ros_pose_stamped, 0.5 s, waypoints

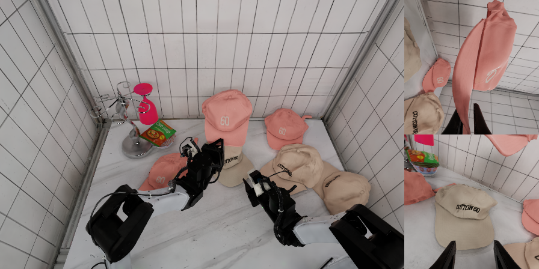R 340 -123 119, 90 35 -25, 41 -87 27, 45. L 426 -9 226, 90 -43 -8, 14 10 99, 10. Camera -96 61 903, 64 0 -77, -1 -100 0
right_pose: {position: {x: 0.3400, y: -0.1225, z: 0.1194}, orientation: {x: -0.748, y: -0.253, z: -0.613, w: 0.025}}
right_gripper: {position: 0.0451}
left_pose: {position: {x: 0.4260, y: -0.0087, z: 0.2257}, orientation: {x: 0.590, y: 0.438, z: 0.318, w: 0.600}}
left_gripper: {position: 0.0101}

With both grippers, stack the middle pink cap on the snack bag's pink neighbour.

right_pose: {position: {x: 0.3401, y: -0.1025, z: 0.1894}, orientation: {x: -0.736, y: 0.178, z: -0.531, w: 0.379}}
right_gripper: {position: 0.0461}
left_pose: {position: {x: 0.4259, y: -0.0086, z: 0.2258}, orientation: {x: 0.590, y: 0.441, z: 0.320, w: 0.596}}
left_gripper: {position: 0.0000}
